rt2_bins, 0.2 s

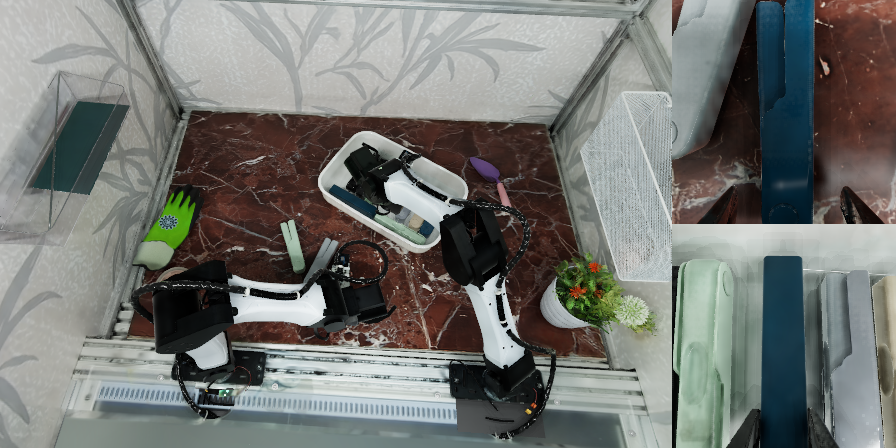R 448 -76 40, 45 -29 -84, -52 -86 1, 25. L 153 54 31, 41 -1 -91, -6 -100 -2, 63. Camera -134 45 950, 47 2 -88, 6 -100 1

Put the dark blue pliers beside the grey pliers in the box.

0 128 127 128 128 129 127 217 128 129 127 129 128 128 147
